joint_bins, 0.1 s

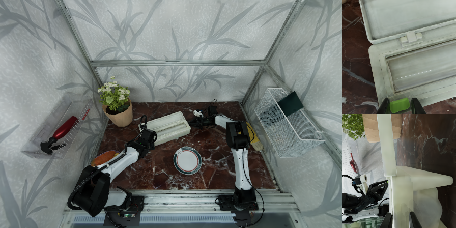R joints 6 144 104 -26 -81 23, 479 -83 69, -4 99 -15, 4 -14 -99, 19. L joints -26 79 44 -21 -22 -27, 321 210 93, 62 8 -78, 12 -99 -1, 24. Camera -108 53 898, 63 0 -77, -1 -100 0

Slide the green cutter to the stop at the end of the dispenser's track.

128 128 128 128 128 128 50 128 128 128 128 128 128 35
